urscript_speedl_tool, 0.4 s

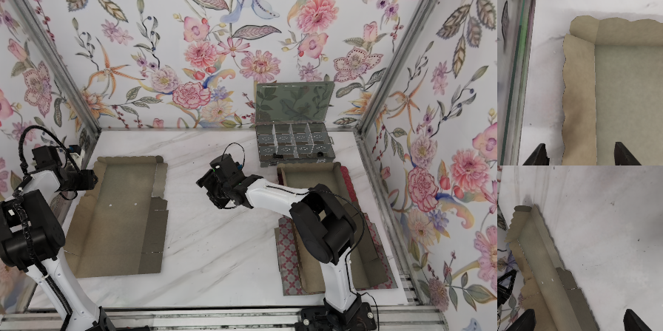R -126 797 505, -60 69 40, 58 72 -38, 69. L -549 837 564, -1 83 56, 100 -4 7, 52. Camera 900, 2 79 61, 100 -2 0

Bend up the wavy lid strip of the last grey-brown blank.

speedl(in_tool([0.000, 0.000, 0.000, 0.00, 0.00, 0.00]), a=5) # right
rq_move(67) # right
speedl(in_tool([-0.002, -0.010, 0.037, -0.06, -0.01, -0.04]), a=5) # left
rq_move(113) # left
